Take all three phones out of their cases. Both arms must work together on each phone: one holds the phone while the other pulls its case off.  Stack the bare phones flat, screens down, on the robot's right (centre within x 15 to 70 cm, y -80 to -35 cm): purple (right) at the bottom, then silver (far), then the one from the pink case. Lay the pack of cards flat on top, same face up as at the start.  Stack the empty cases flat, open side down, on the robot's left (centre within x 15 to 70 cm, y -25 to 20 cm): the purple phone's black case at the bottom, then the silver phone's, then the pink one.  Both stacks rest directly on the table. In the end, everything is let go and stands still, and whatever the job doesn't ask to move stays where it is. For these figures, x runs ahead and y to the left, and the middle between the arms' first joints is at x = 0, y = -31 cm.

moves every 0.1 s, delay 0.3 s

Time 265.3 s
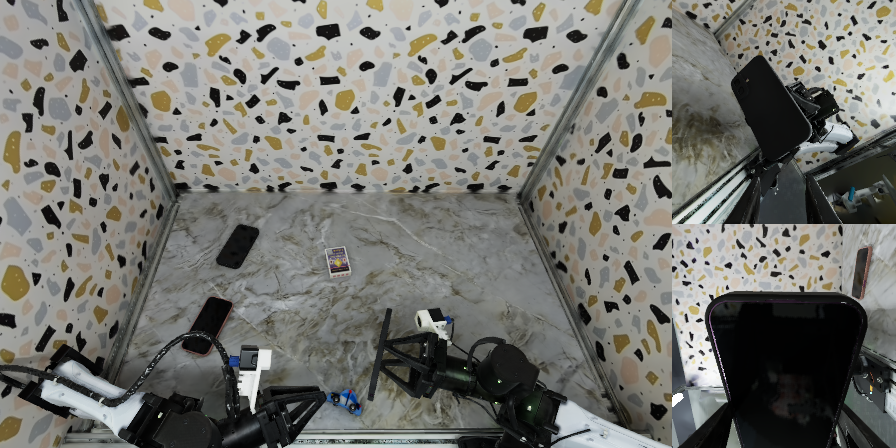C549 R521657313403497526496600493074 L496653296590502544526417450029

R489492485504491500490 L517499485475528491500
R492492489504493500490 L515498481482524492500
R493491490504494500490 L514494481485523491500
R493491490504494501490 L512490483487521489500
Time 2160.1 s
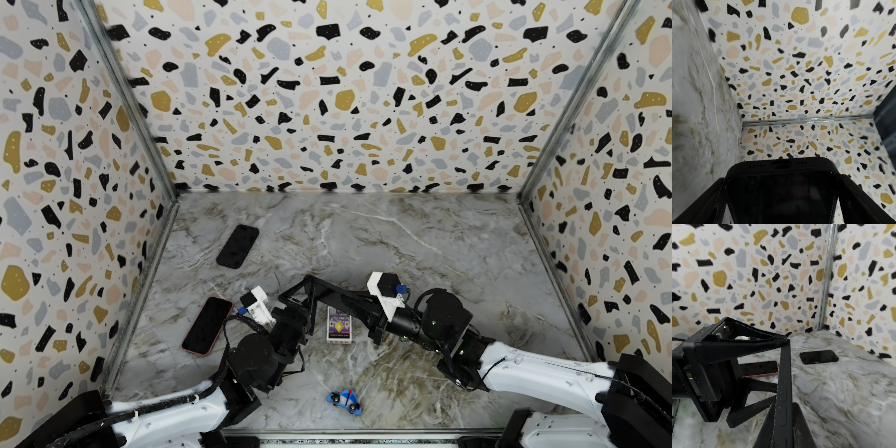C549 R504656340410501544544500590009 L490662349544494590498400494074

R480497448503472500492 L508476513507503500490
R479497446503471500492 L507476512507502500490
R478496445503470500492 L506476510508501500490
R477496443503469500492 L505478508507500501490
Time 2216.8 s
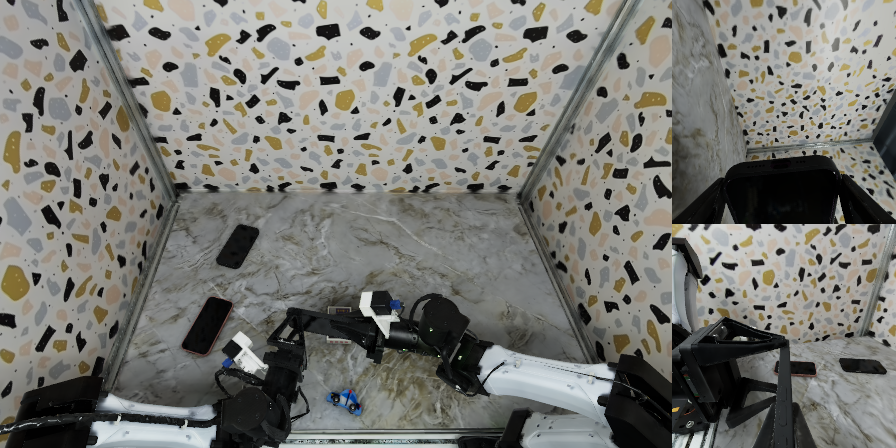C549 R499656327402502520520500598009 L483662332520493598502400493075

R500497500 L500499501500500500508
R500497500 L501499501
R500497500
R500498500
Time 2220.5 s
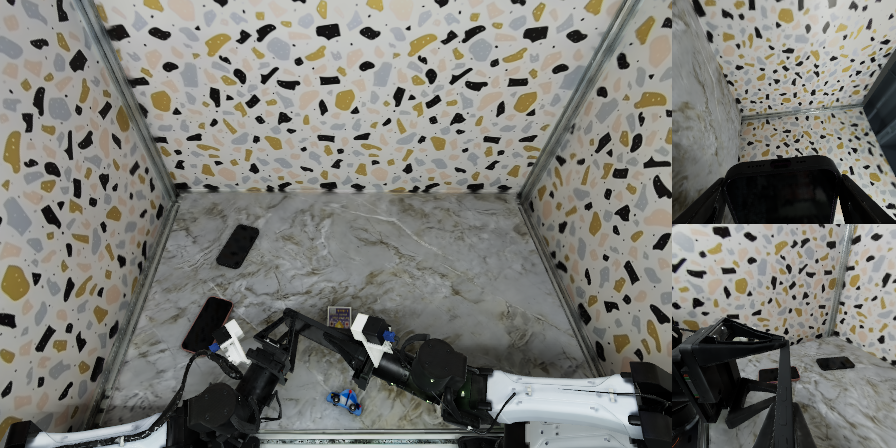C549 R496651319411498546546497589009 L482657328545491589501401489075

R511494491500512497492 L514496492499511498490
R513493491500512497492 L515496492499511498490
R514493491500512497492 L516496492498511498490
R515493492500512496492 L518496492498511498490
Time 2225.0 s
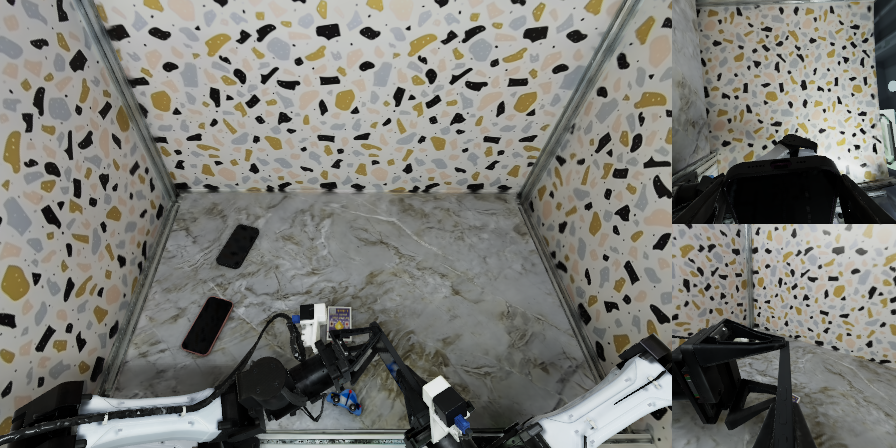C549 R525642300452498587587493548009 L519648316587487548491401490075

R502500501 L501507501500500503516
L501505501501499502511
R500498501499500503492 L500498501503499501500
R500497500498500504492 L499495501504499500500
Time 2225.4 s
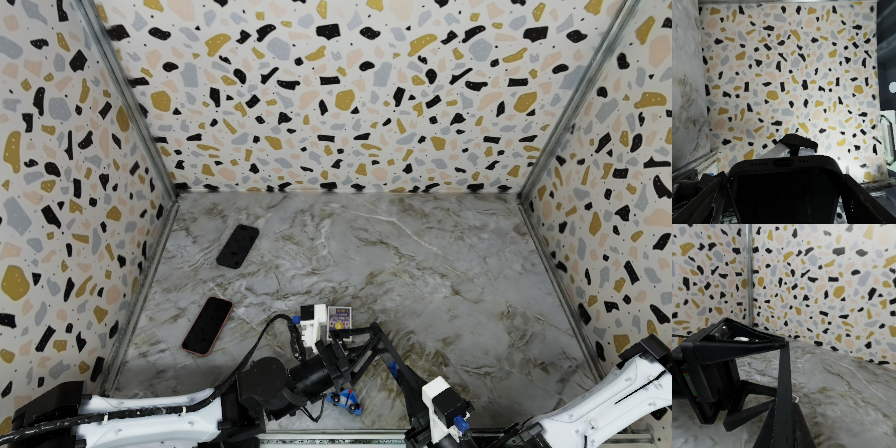C549 R525642300452498587587490548009 L519649316587489547492401493084

R500497500498500504492 L499494501504499499500
R500497500498500505492 L500496501503499500500
R500498500498500504492 L500496501
R500498500498500503492 L499495501
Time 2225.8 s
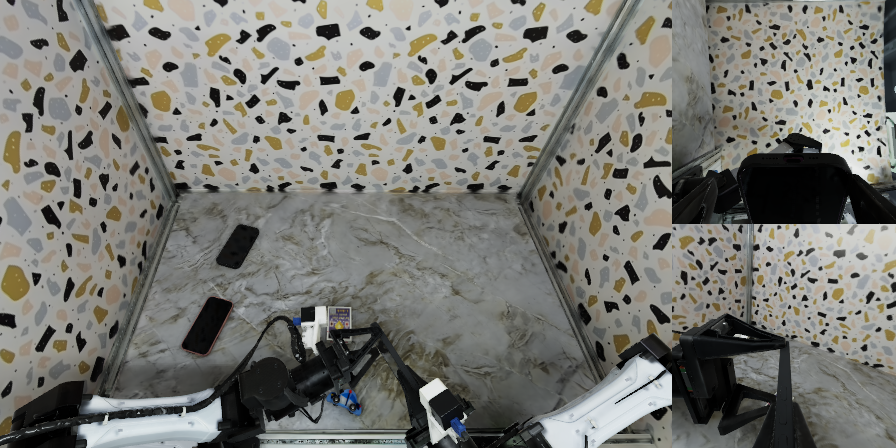C549 R526642300452498588587487548009 L519651316588491547493400494090

L500497501
hold
hold
L500498501
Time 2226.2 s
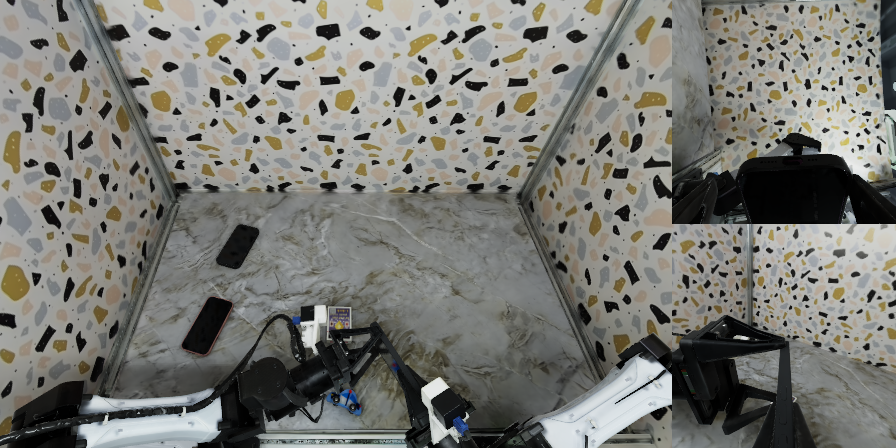C549 R526642300451498587587490548009 L519650316588490547493401491090

L500498501
L500498501
L500498500
hold
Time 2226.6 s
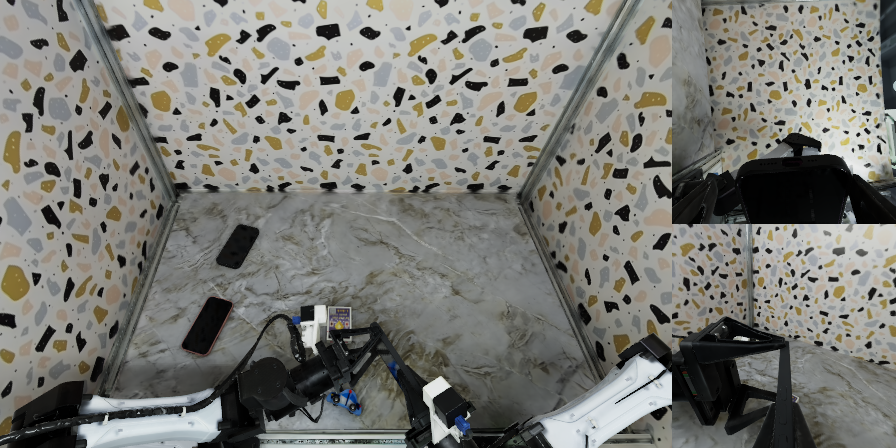C549 R525642300451498587587492548009 L519650316588489547493401491090

hold
hold
hold
hold
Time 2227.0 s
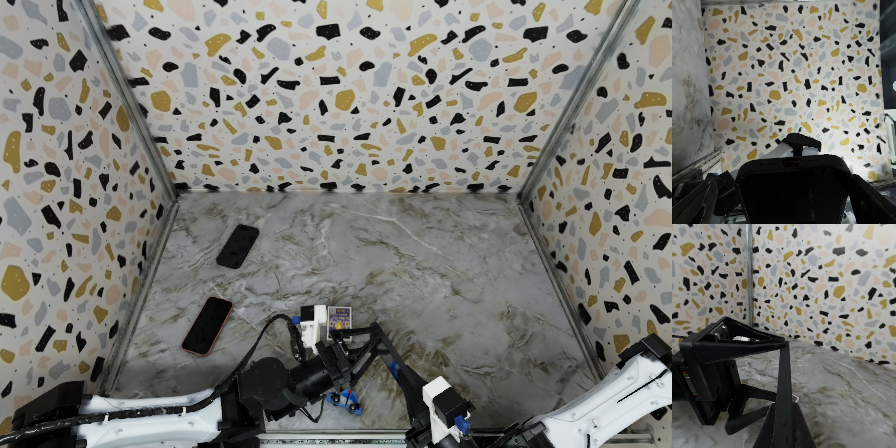C549 R525642300451498587587492548009 L519650316587489547493401491090

hold
L500499500500500500495
L500499500500500500495
L500499500500500500495
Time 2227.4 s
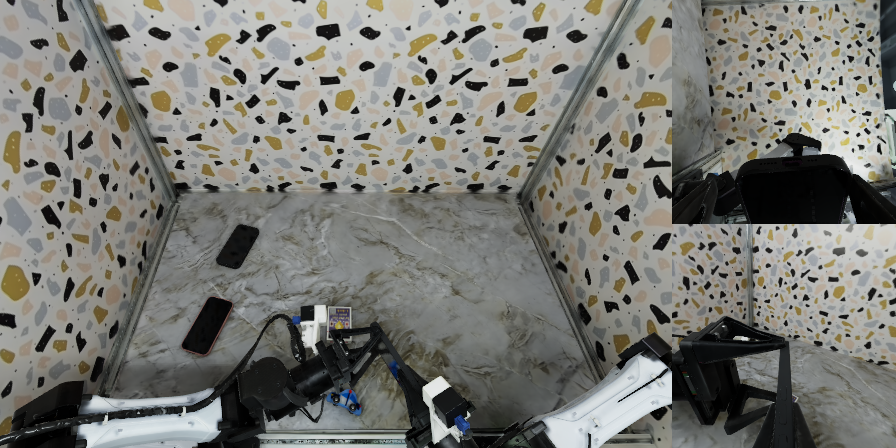C549 R526641300451498587587491548009 L519650316587490547493401491090

L500501500500500500495
L500501500500500500495
L500501500500500500495
L499501500500500500495
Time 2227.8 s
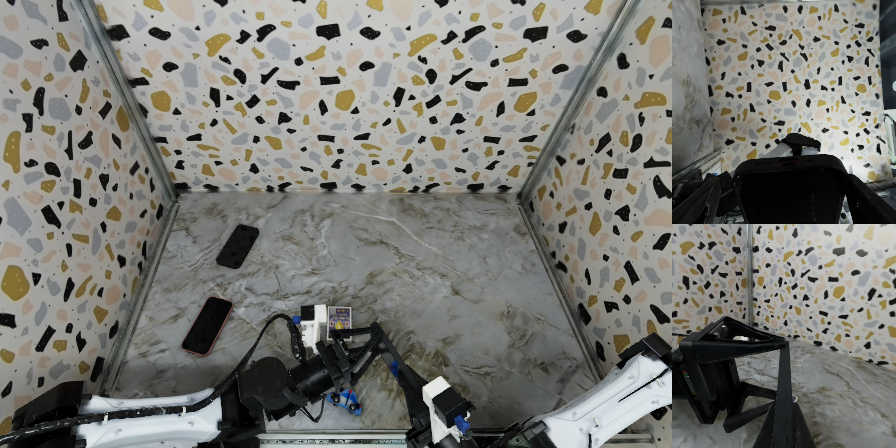C549 R526642300451498587587491548009 L519649316587489547493401491084

L499501500500500500495
L500503500500500501495
L500504501500500501495
L500504501500500501495
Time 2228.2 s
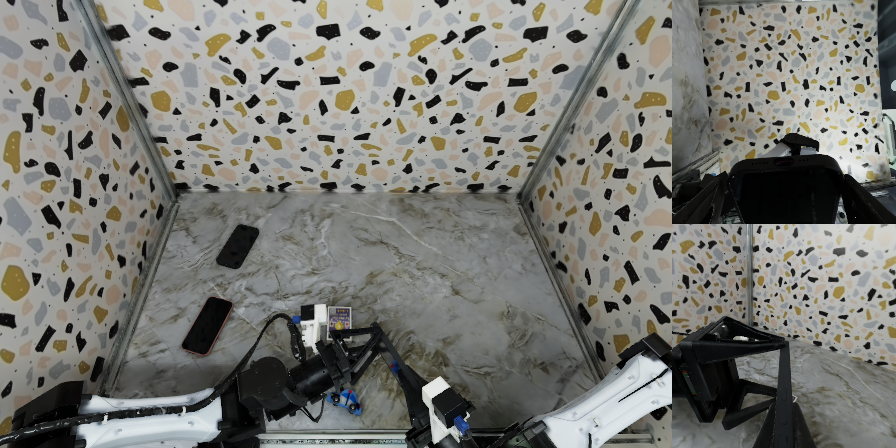C549 R526642300451498587587490548009 L519649316587488547492401491078

L499503501500500501495
L499503500500500501495
L500503500500500501495
L500504500500500501508
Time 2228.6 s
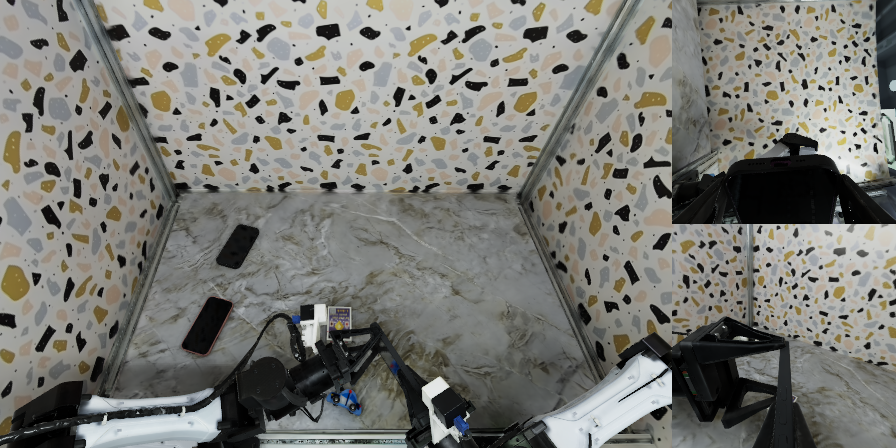C549 R526642300451498587587490548009 L519648316587488547491401491075

L500504500
L500503500
L500503500
L500503500
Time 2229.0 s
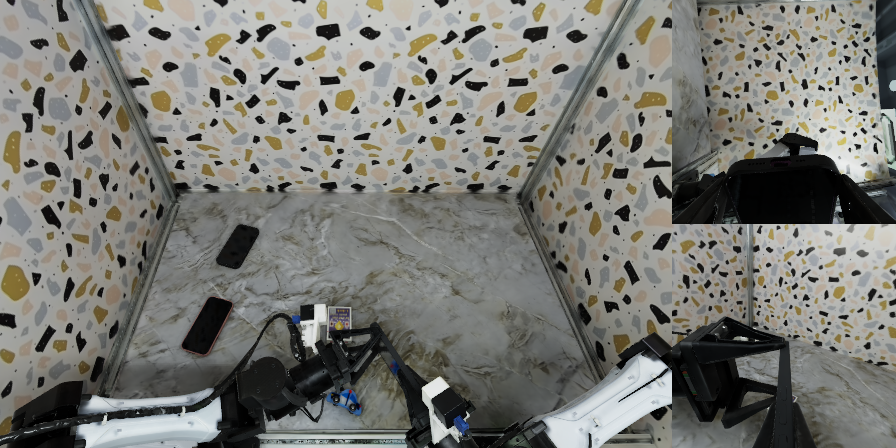C549 R526642300451498587587490548009 L519648316587488547491401491075

L500503500
L500503500
L500502500
L500502500
L500502501
L500502501
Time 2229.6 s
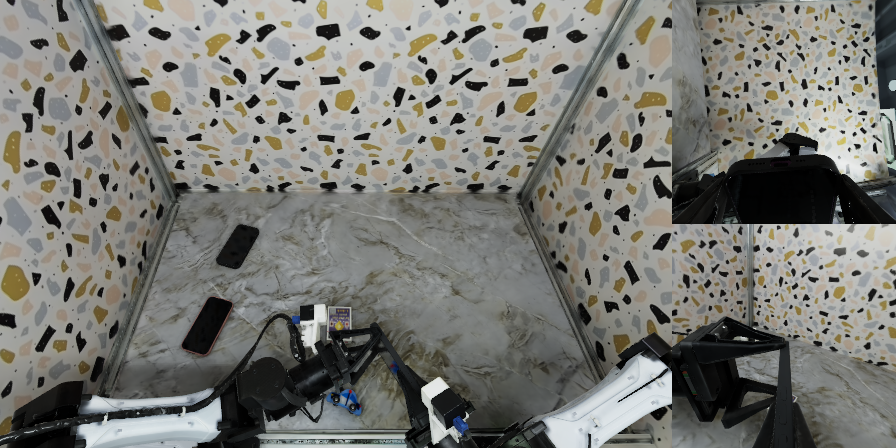C549 R525642300451498587587490548009 L519648316587488547491401491075

hold
hold
L500502500499500501490
hold
L500502500
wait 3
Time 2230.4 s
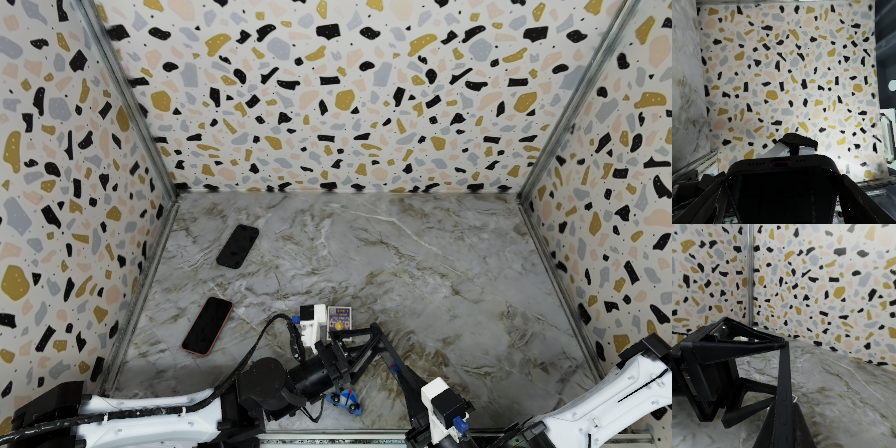C549 R525642300451498587587490548009 L519648316587488547491401491075

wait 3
L504500502500501501490
L506500504500502501490
L509499505500503501490
L511499506500504501490
L510498506500504501490
R497500498 L510498506500503501490
R496500497499497501492 L510498506
R494500496499496501492 L508498505
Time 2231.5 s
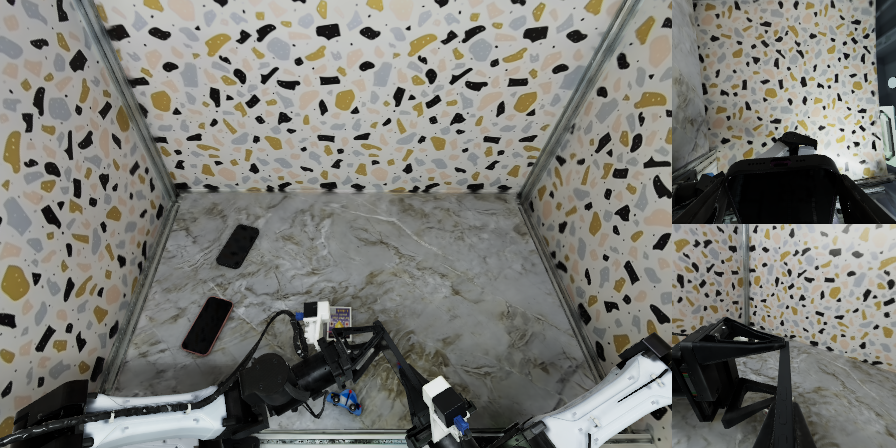C549 R527642301454498589588489546009 L520648317588487545490401490075

R494500496499495501492 L507499503
R494501495499495501492 L506499502
R494501495499495501492 L506499502
R494501495499495501492 L506499502
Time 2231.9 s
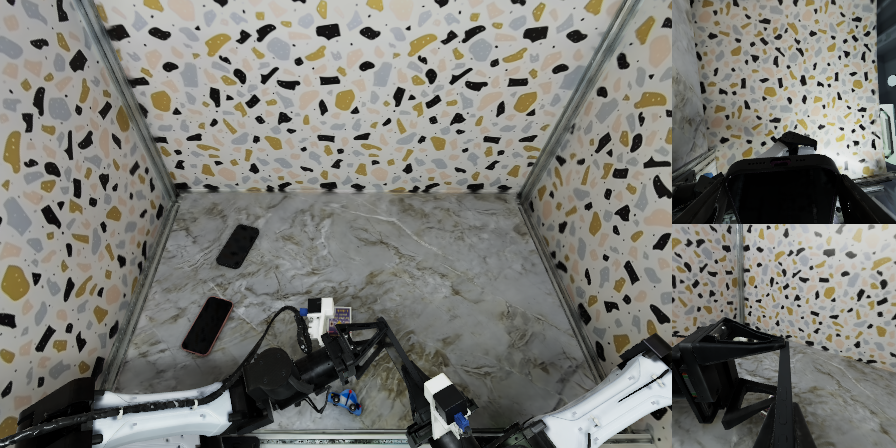C549 R527642302456497590589489543009 L522648318589487544490401490075

R494501495499495501492 L506499502
R494501496499496501492 L506500502
R495502496499496501492 L506500502
R495502496499496501492 L506500502
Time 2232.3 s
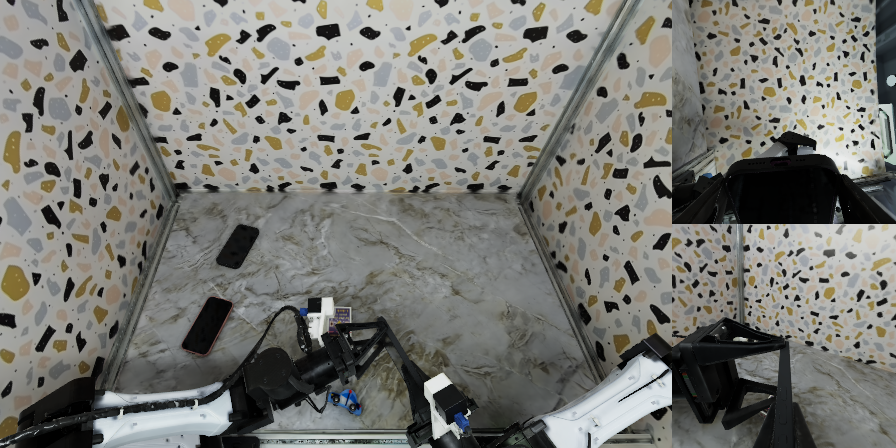C549 R527641302456497590589489543009 L522648318589486544490401490075

R495502496499496501492 L506501502
R495502496499496501492 L506501502
R495502496499496501492 L506501502
R495502497499496501492 L506501502
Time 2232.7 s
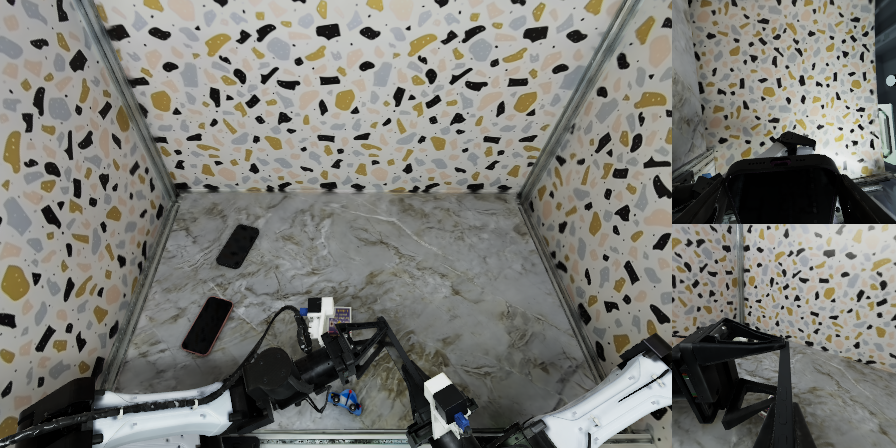C549 R527641302456497590589489543009 L522647318589486544489401490074

R495502497499496501493 L506501502
R495502497499496501492 L506501502
R495502497499496501493 L506501502
R495502497499496501492 L507500504
R496502497499496501493 L509498505500502502490
R495503497499496501493 L510498506500502502490
R495503496499496501493 L511498507500502502490
R494504496499496501493 L510499506
R493504495499496501493 L509499505
R493505495499496501493 L508500505
R493505494499496501493 L508500504
